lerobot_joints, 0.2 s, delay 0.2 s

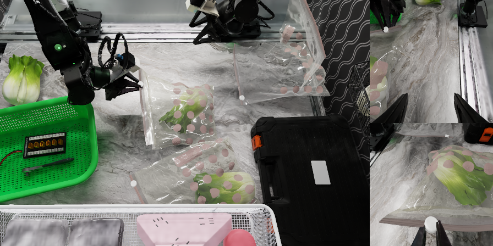R joints 24 107 68 -31 -52 -65, 298 -25 103, -13 81 -57, 99 16 -1, 14. L joints -11 47 33 -54 48 61, 138 151 151, 11 -78 -62, -99 -15 1, 65. Camera 677 113 716, -38 0 -92, 1 100 0
{"right_j1.pos": 24.2, "right_j2.pos": 107.3, "right_j3.pos": 67.8, "right_j4.pos": -30.9, "right_j5.pos": -52.2, "right_j6.pos": -64.9, "right_grip.pos": 15, "left_j1.pos": -11.3, "left_j2.pos": 46.7, "left_j3.pos": 33.4, "left_j4.pos": -54.3, "left_j5.pos": 48.4, "left_j6.pos": 61.0, "left_grip.pos": 70}

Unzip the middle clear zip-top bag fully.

{"right_j1.pos": 28.6, "right_j2.pos": 94.2, "right_j3.pos": 51.9, "right_j4.pos": -21.3, "right_j5.pos": -48.9, "right_j6.pos": -55.4, "right_grip.pos": 0, "left_j1.pos": -11.3, "left_j2.pos": 46.7, "left_j3.pos": 33.4, "left_j4.pos": -54.3, "left_j5.pos": 48.4, "left_j6.pos": 61.0, "left_grip.pos": 71}
